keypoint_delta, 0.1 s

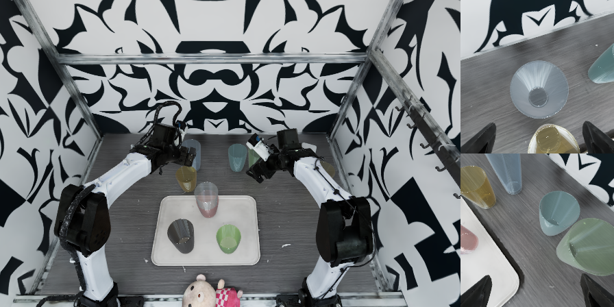R 105 741 547, -53 72 44, 62 -3 78, 89. L -173 746 608, 24 71 66, 94 0 -34, 89. Camera 919, 1 78 63, 100 -1 0

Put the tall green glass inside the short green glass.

R548502543494497490496502500 L501501501504501498496501501
